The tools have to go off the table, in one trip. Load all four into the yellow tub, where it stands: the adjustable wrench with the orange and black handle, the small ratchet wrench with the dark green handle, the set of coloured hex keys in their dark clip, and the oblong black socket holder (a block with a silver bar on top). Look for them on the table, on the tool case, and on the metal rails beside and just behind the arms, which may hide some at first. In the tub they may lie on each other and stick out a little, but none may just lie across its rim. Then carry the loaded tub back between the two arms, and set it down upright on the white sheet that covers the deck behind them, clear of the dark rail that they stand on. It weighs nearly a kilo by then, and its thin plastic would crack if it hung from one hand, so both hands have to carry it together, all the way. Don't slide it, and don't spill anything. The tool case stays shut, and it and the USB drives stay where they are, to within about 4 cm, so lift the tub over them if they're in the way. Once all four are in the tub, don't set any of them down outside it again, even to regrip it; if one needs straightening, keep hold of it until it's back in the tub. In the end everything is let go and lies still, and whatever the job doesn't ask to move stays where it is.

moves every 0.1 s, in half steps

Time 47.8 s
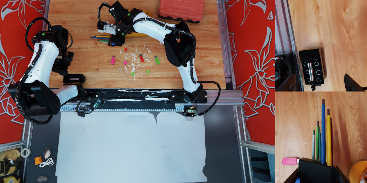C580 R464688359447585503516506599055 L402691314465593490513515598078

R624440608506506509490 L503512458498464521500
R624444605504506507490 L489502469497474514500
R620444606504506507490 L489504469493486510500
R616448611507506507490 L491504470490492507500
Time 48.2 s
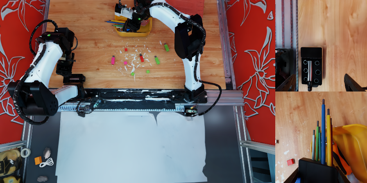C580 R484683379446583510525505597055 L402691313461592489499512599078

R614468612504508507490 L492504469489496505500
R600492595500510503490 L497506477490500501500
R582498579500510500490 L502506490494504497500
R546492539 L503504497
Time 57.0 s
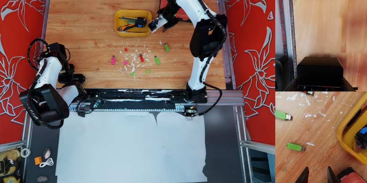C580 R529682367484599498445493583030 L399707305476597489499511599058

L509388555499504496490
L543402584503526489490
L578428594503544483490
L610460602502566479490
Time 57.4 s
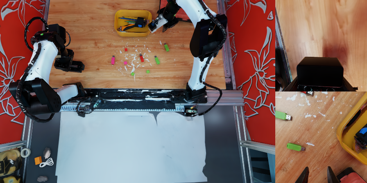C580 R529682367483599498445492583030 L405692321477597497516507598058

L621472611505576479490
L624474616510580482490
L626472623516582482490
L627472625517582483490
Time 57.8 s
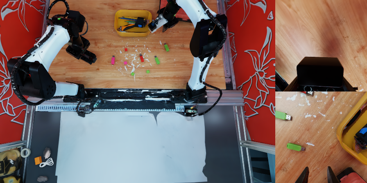C580 R529682367483599498445492583030 L425689338484599506555504584058

L627474628519584485490
L630476628520586489490
L631476626521586490490
L634474626523586492490
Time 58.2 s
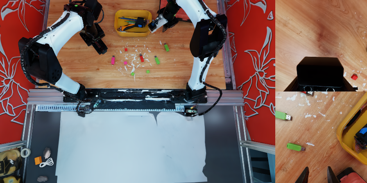C580 R529682367483599498445492583030 L442687353491599514581499559058

L633474628524586493490
L633474628527588496490
L634476626528588500490
L635478625530588502490
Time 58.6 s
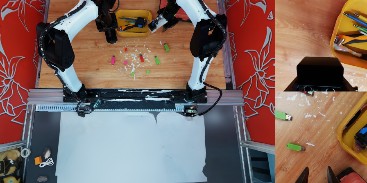C580 R529682367483599498445492583030 L464686372499597525598496517058

L637478626531588503490
L634480626532586505490
L633480625534584506490
L613480605531566503490
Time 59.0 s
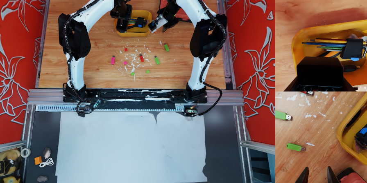C580 R529682367483599498445493583030 L483687390507594535598501478058

L589482583527548502490
L556480549520530500490
L532478530514518497490
L520476520511512497490
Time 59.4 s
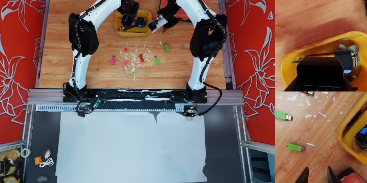C580 R529682367483599498445493583030 L490688395509592538594505465058

L517476520510508496490
L518474521511506495490
L518478521511506495490
L517484517511506495490
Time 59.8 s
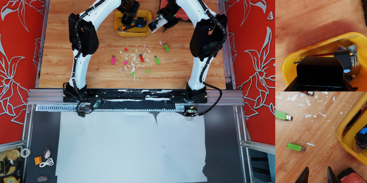C580 R529682367483599498445493583030 L490686396510592539593505464058

L515488516509504494490
L513492513507502496490
L510494507
L507496504
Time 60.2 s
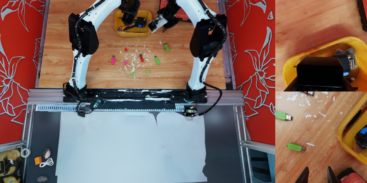C580 R529682367483599498445493583030 L491685398512590541593505462058

L504498501
hold
hold
hold
L490508487490502504490
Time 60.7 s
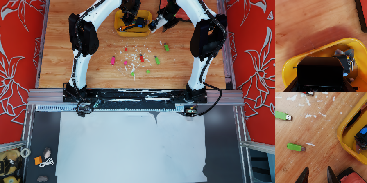C580 R529682367483599498445493583030 L492684398513590542592505462058

L479514476481506510490
L478516474480506511490
L476518473480506511490
L483516480486504505490
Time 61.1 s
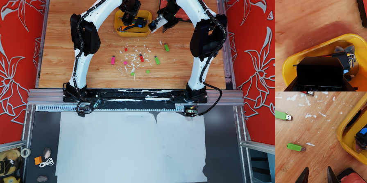C580 R529682367483599498445493583030 L492685397511592538591506459058

L489514489491502503490
L494516500497500500490
L498520507500500497490
L498540507
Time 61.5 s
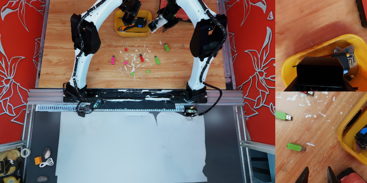C580 R529682367483599498445493583030 L492686397512591539591506459058

L494562503
L490574496
L489570494
L490552496497498500490
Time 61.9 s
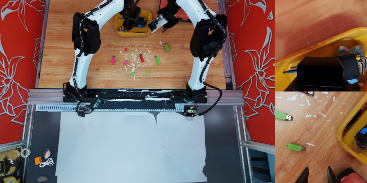C580 R529682367483599498445493583030 L492698396511593536591506458058

L490536496
L490516498
L490512496
L487508490
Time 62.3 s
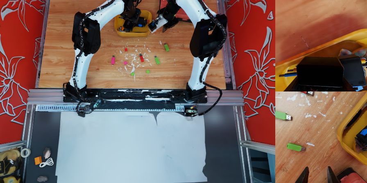C580 R529682367483599498445493583030 L492700398512592538591506459058

L485506487493500501490
L482504481491500503514
L479500476489500505512
L481500477489500505511
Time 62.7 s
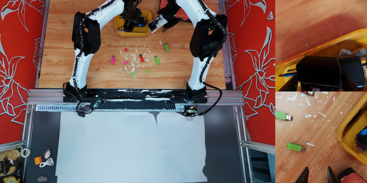C580 R529682367483599498445493583030 L492700397512592538591506458070

L481500477489498505500
L479478473486500505500
L478458466484504507500
R490502510506496492500 L473430478486516500500
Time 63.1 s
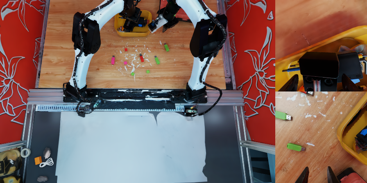C580 R529682367483599498445493583030 L492696396511593536590506457070

R480504520512490486500 L466418488486530491500
R453508532516476479500 L430436520492546480484
R423508544520466472500 L399460545499560473484
R416504545522470479500 L386490541496548479468
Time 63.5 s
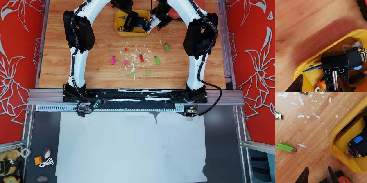C580 R519684370491600502435492576030 L481687404526591533582498442049

R429504536517478486500 L398508527493532484476
R469498522510488490500 L453510498492524491487
R494494520507496493500 L502512479490520493500
R507494513506498494500 L523512469489516494500
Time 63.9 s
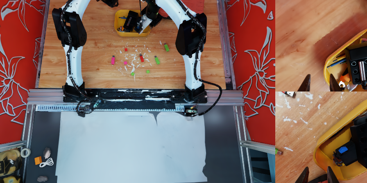C580 R512685372494600506429491570030 L469686409532589532577496436031

R508494509503498494500 L519514471487512496500
R507494507 L512516475489508497500
R506494509 L506516477487506498500
R504496507 L503516480489504500500
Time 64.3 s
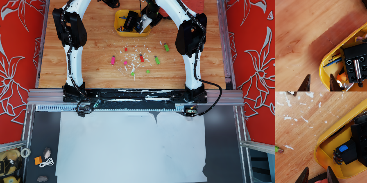C580 R512685373495600507429492570030 L470686407534589529575493434031

R503500506 L502514484492502500500
L503514492494500500500
L501512496
L500512497
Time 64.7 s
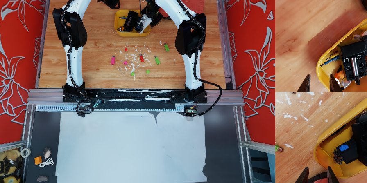C580 R512685373496600507428492569030 L471687405535590527574492433031

L500512497
L499510499
L499508499
L499506499
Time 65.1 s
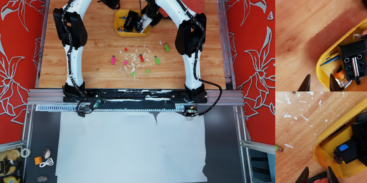C580 R512685373496600507428492569030 L471688405534590526574491433031

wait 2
L500496503
L501496504
L501496504
L501496504
L500496503
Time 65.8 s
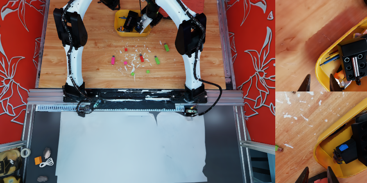C580 R512685373496600507428492569030 L471688405534590526574491433031

L499496504
L497496503
L499498501
R494516511506500503500 L504512513506502500500
R488534522510500507500 L508528523511502497500
R490566521508500506500 L511560523509502497500
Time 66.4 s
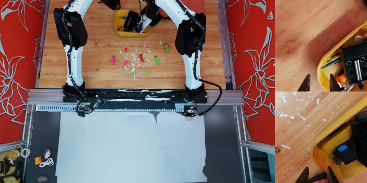C580 R512688374495600509429491569030 L471691406535589528574492433031

R491586514506500503500 L513586516
R496572504501500501500 L511572509500502500500
R499554496497500500500 L508556500496502501500
R499532496 L506528500
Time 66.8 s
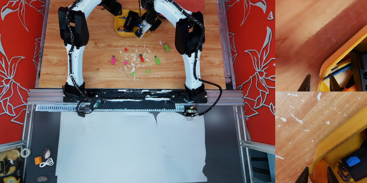C580 R512697374496600508429491570030 L472702406535590526574491433031

R499520496 L501510499
R499516496
R500514494
R500514494
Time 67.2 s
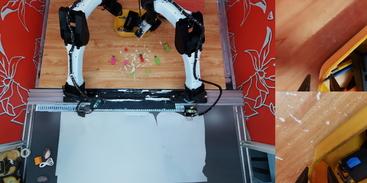C580 R512698375496600508429491570030 L473703407535590526574491433031

R500514494
R500514494
R500510494
R499506496
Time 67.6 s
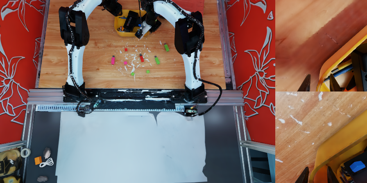C580 R513700374496600507429492570030 L473703406535590526574491433031

hold
hold
hold
hold
R500498500500500500469 L500500500500500500470
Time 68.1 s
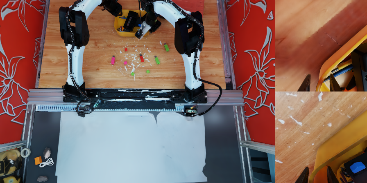C580 R512700374496600507429492570021 L473703406535590526573491433021

R500498500500500500469 L500500500500500500470
R500498500500500500489 L500500500500500500488
R500498500501502501493 L497500500501500501494
R501498501501502501493 L497500500501500501494
